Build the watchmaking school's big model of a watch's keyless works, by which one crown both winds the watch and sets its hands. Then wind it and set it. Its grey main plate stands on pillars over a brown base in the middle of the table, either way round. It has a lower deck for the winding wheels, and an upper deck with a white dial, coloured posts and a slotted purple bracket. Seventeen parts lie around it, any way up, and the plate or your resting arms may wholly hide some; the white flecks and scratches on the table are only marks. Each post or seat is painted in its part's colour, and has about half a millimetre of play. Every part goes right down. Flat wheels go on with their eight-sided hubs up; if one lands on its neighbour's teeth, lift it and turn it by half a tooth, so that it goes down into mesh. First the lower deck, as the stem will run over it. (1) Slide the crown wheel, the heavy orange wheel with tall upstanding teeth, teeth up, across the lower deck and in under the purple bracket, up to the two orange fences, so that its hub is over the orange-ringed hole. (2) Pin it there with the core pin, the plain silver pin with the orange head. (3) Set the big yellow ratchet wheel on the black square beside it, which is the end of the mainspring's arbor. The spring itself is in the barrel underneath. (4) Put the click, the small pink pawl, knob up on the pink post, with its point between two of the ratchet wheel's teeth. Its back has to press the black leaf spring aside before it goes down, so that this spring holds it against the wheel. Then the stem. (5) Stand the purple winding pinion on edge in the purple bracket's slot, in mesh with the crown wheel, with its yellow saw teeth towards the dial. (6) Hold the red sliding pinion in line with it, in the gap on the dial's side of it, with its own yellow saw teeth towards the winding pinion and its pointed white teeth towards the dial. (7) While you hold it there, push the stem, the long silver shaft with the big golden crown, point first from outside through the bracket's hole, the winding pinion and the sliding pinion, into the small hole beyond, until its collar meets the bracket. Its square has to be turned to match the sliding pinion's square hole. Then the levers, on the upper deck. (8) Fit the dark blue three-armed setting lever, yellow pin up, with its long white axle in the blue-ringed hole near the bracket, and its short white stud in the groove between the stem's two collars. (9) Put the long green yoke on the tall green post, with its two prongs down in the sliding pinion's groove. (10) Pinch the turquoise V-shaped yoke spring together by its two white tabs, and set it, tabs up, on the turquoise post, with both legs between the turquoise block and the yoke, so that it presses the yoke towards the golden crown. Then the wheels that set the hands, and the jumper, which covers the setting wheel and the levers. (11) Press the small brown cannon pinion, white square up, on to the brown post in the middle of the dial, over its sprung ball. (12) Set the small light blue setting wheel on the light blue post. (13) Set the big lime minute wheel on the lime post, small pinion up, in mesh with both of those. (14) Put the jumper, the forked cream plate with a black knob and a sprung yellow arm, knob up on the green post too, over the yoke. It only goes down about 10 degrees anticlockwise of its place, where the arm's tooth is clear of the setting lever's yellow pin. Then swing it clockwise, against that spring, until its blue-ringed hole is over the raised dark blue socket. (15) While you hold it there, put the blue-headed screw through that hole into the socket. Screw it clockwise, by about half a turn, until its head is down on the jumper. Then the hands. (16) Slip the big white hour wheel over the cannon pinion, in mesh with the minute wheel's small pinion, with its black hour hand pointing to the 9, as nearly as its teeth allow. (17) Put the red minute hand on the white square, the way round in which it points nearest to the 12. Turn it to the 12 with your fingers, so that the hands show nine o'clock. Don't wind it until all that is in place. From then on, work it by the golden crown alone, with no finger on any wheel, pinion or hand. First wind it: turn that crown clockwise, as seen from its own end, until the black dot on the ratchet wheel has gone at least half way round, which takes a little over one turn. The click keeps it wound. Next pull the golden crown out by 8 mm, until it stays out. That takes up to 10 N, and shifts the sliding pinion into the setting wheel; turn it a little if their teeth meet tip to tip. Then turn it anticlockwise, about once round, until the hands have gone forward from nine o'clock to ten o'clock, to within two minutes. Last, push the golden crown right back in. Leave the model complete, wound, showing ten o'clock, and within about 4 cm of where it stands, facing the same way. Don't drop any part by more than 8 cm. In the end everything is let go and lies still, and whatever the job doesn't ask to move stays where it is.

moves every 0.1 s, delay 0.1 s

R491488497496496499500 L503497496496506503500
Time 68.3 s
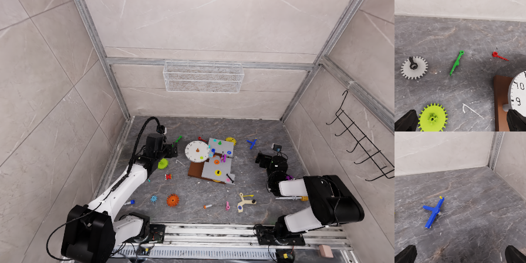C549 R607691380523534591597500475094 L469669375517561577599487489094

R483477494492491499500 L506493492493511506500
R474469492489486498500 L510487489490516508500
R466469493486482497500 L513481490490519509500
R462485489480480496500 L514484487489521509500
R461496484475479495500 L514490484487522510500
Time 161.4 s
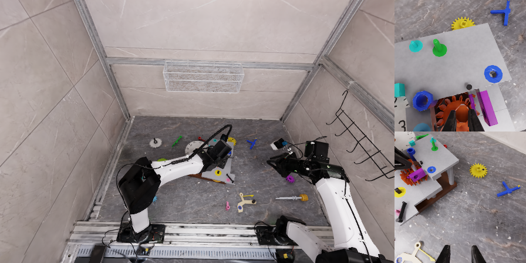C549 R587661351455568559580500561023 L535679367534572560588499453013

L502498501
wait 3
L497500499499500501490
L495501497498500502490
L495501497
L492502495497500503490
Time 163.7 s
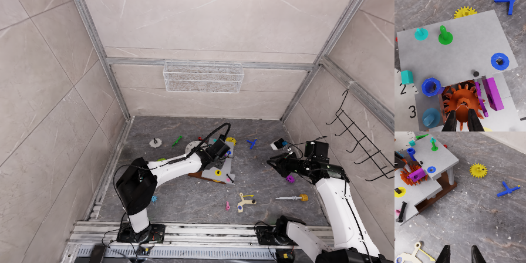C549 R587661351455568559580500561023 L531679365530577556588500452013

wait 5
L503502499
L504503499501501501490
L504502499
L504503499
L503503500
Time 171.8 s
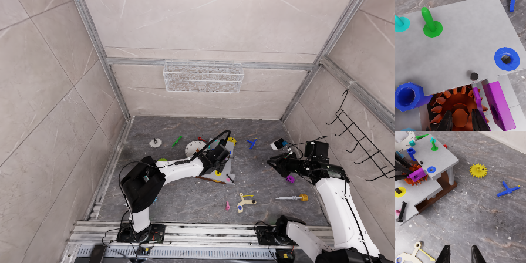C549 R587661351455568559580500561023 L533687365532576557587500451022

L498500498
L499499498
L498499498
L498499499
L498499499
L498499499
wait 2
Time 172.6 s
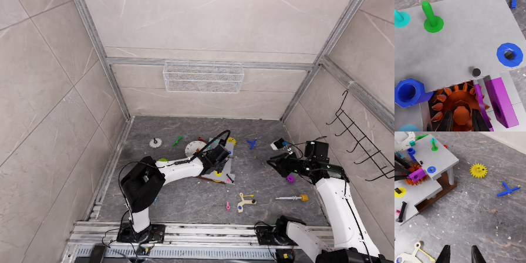C549 R587661351455568559580500561023 L533687365531576557588500452022

hold
hold
hold
hold
R496505514498502500500 L501496500
R493510527496504499500 L501492500
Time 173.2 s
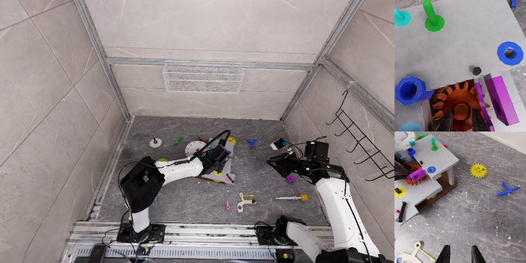C549 R586662352455568558579501561023 L533687365531576557588500452022

R495509527497504498500 L500492500
R499507534498508497523 L501483501
R501503540499510496523 L502474502
R498501548500511496512 L503465503
R501499539501510497500 L505467504502500498500
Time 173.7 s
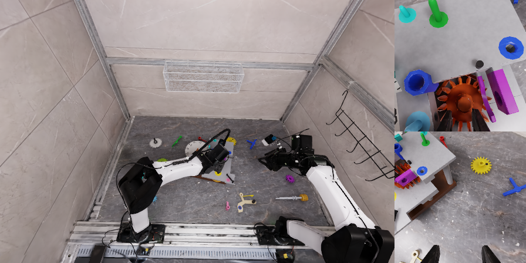C549 R582670364459575552582505557045 L531683364529578555588501452022

R503501540501511497500 L498464503503501497500
R502501542500511497500 L488464502504502497500
R498503550499511496500 L482460500504503496500
R499501539501509497500 L485467503504502497500
R500501537501509497500 L478480500503503498500
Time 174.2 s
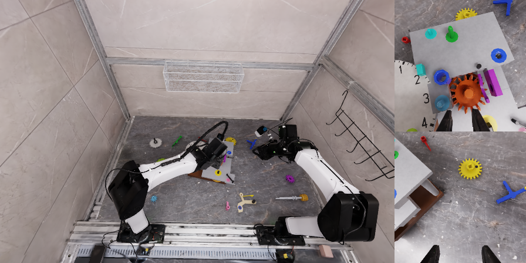C549 R581674376465579550586506550045 L526670363533575557587499451022

R500501540500510497500 L471492497502504500500
R497503549499510496500 L463494495502505501500
R499503538500509497500 L475489499503504499500
R500504536499509497500 L478485499505505498500
R500504538499510497500 L475488498504505498500
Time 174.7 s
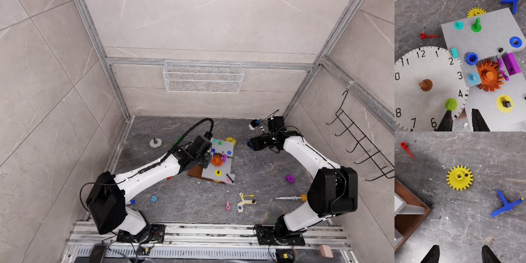C549 R579678389472582549590505543045 L514668360534575556586499449022

R496506547498510496500 L466490496504505499500
R497507533498508497500 L476488500504505498500
R495511528496509496500 L478488499505506499500
R493512528495509496500 L475491497504507499500
R488514536495510496500 L466493495503506499500
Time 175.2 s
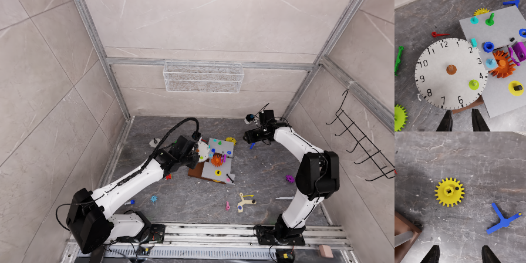C549 R576682403478585548593504535045 L500665358537573557585499447022

R492513525496508497500 L477492497503505499500
R489517518495509496500 L479492497504507499500
R485518515494510496500 L476496496503508500500
R476521522494511496500 L466497495503507500500
R482517515495509497500 L477494497504507500500
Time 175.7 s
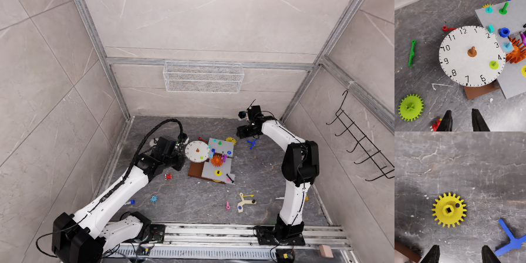C549 R568689414484588544596504528045 L484664355538572558584499446022

R486523510495509496500 L480494496504508499500
R489525509495510496500 L477496495503509499500
R486526513496509496500 L469497495503508499500
R491520509497507496500 L472495494504509499500
R496512503498505497500 L481496494504511499500
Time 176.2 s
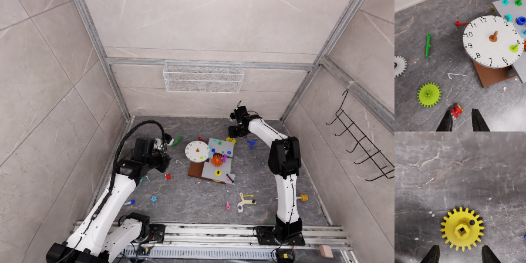C549 R560700418488591539598503522045 L470662353539570560584500446022

R503502501499504498500 L487497495503511499500
R506497504501504498500 L490497496503510499500
R506497504501503498500 L497496499503509499500
R506498503501503498500 L498495500503508499500
R504499503 L498494501504507499500
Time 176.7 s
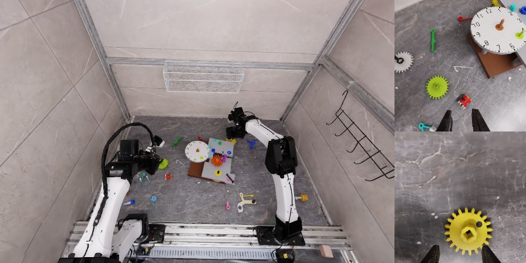C549 R560700418490592539598502519045 L463663350543570557581499441022

R503500502 L495493502504506499500
L495493503504505499500
L496492503504505499500
R500503499 L495492504504505499500
R500503499 L496491504504505499500
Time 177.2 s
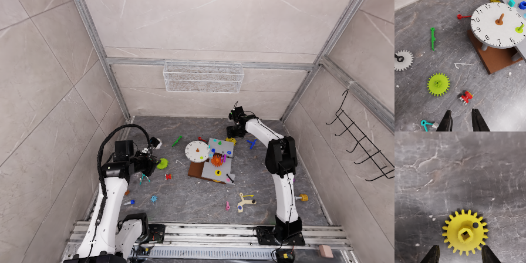C549 R560699418492591539598501518045 L460663349543570557580499440022

R500502499 L499491505504505499500
L502490507504505499500
L502490508504504499500
L502490508504503499500
L501489509504503499500
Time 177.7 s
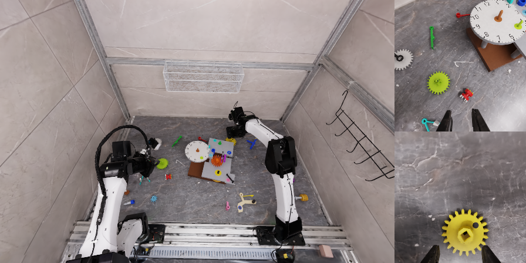C549 R560700418492592539598501518045 L460664349545570556578499438022

L501489508504502499500
L500491506504502500500
L500495504503501500500
L500497503
L499498503
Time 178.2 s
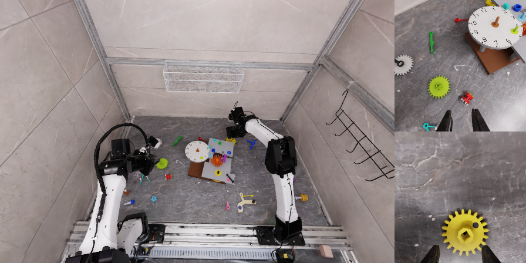C549 R560700418492592539598501518045 L460662350547568556577500436022

L499498502
L499499502
hold
hold
hold
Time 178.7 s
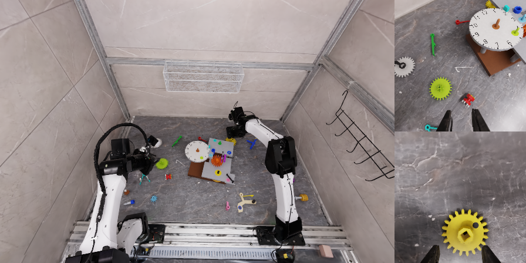C549 R560700418492592539598501518045 L460661350547567557577500436022

hold
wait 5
R501504502499504500500
R503509503499508500500
R505514503498512500500
R506517504498515500500
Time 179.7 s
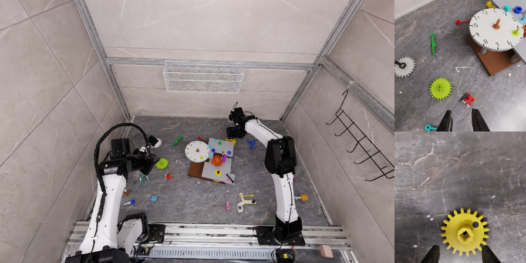C549 R561703418493592538599502513045 L460661350547567557577500436022

R505516505498512500500
R503513505499508500500
R501507506500504500500
R500502507501503500500
R500501508
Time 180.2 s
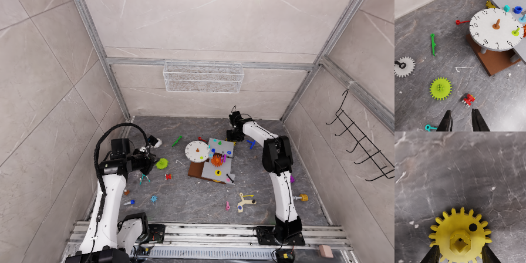C549 R562710417497594533600502504045 L460661350547567557577500437022

R500502508
R500503508501501499500
R499503507
R500503506
R500500505
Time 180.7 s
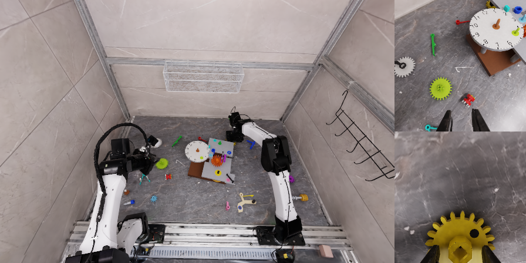C549 R562713417498595533600501504045 L460661350547567557577500437022

R500497506
R500496506
R500496506
R500497506
R500497506
R500496505
R500497504
R500497502
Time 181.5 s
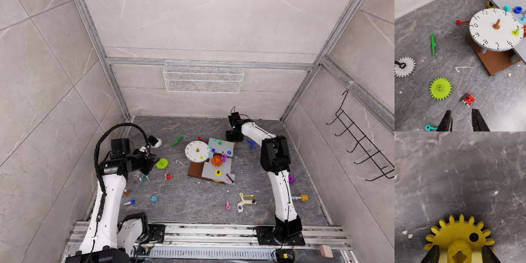C549 R563712419498594534600501503045 L460661350547567557577500437022

hold
hold
hold
R500500500499500500465
R500500500500500500465
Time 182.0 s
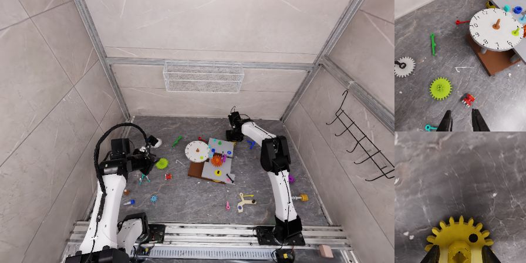C549 R562712419498594535600501503025 L460661350547567557577500437021

R500501499499500500482
R501502497499500500489
R501501497499500500489
R500502498499500500489
R503486496
R506470494
R507455491500497500490
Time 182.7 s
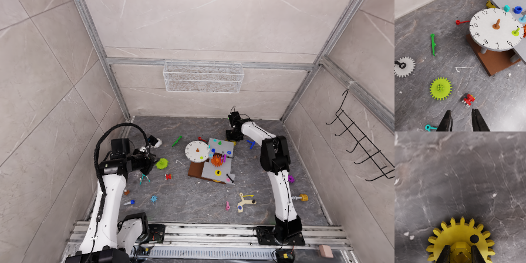C549 R563712418499595532600500503022 L460661350547567557577500437021

R506441489501495501490
R508430487503493501490
R508423487505492502490
R509424486505492502490
R508429484504491502490
